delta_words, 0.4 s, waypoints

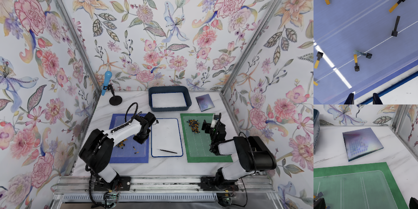R 398 783 503, 21 30 93, 98 -9 -19, 94. L -85 806 385, -5 99 14, 51 -9 86, 21. Camera 873, 1 76 64, 100 -1 0

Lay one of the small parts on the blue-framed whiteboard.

R right 0 L left 2 down 8 near 9 tipnear 8 ccw 5 tipright 4 close 1
